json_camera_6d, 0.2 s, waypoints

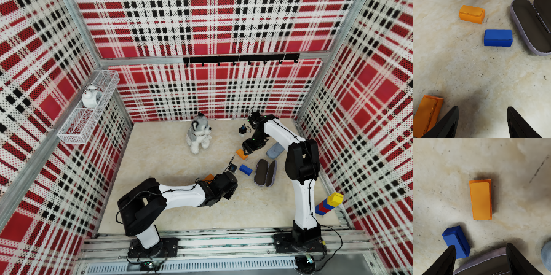R 236 75 975, -14 61 78, 83 -36 43, 56. L 101 220 858, 39 0 92, 82 46 -34, 58. Camera 881, -2 -65 -76
{"right": {"position": [0.236, 0.075, 0.975], "rotation": [-0.542, -0.708, 0.452, 0.829, -0.360, 0.429], "gripper": 0.056}, "left": {"position": [0.101, 0.220, 0.858], "rotation": [0.422, -0.888, -0.182, 0.819, 0.459, -0.343], "gripper": 0.058}}

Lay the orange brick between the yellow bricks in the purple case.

{"right": {"position": [0.216, 0.059, 0.992], "rotation": [-0.587, -0.707, 0.395, 0.805, -0.458, 0.377], "gripper": 0.056}, "left": {"position": [0.031, 0.223, 0.871], "rotation": [0.533, -0.828, -0.176, 0.692, 0.546, -0.472], "gripper": 0.057}}
